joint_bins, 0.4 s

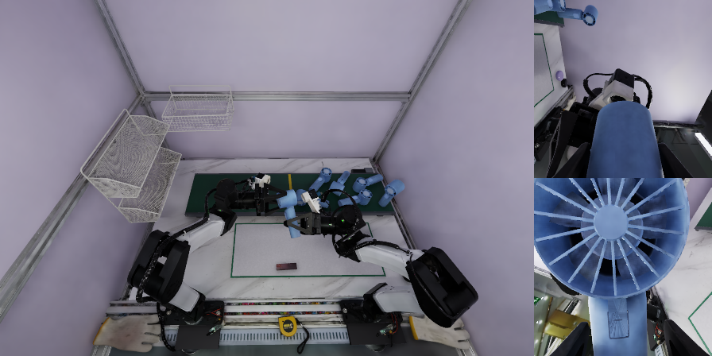R joints 27 78 28 59 -60 73, 215 -18 252, 3 100 7, 42 5 -91, 66. L joints -25 89 48 48 64 -102, 282 3 290, 0 -100 4, 8 4 100, 52. Camera -118 64 894, 63 -1 -78, -1 -100 1

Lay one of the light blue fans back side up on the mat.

128 128 128 128 129 128 58 128 128 127 127 127 128 109
